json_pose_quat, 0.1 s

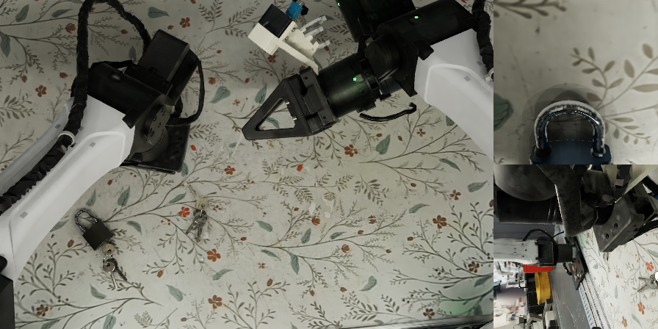R 300 -33 167, -29 90 -32, 23 -26 -94, 20. L 311 104 16, -2 1 -100, -26 -96 -1, 37. Camera 164 8 760, 16 -4 -99, -9 -100 3
{"right": {"position": [0.300, -0.033, 0.167], "rotation": [0.581, -0.792, -0.180, 0.050], "gripper": 0.020}, "left": {"position": [0.311, 0.104, 0.016], "rotation": [0.004, -0.991, 0.133, 0.008], "gripper": 0.037}}

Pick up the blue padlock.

{"left": {"position": [0.311, 0.104, 0.036], "rotation": [0.004, -0.992, 0.126, 0.007], "gripper": 0.000}}
